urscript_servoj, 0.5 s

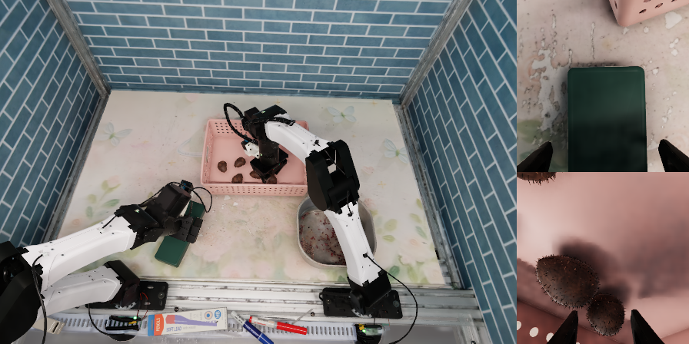R joints 34 138 118 -77 1 -11, 368 -61 30, -9 -8 -99, 70 -71 0, 46. L joints -37 62 25 -27 -9 -17, 200 185 38, 43 -14 -89, -31 -95 -1, 92. Camera -143 -18 877, 53 -1 -85, 3 -100 2
servoj([0.5900, 2.4166, 2.0679, -1.3379, 0.0200, -0.1871]) # right
rq_move(128) # right
servoj([-0.6482, 1.0849, 0.4308, -0.4741, -0.1532, -0.2910]) # left
rq_move(0) # left

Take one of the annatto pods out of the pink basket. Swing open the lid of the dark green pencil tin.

servoj([0.5900, 2.4166, 2.0670, -1.3372, 0.0215, -0.1869]) # right
rq_move(195) # right
servoj([-0.6475, 1.0773, 0.4229, -0.4675, -0.1443, -0.2917]) # left
rq_move(81) # left
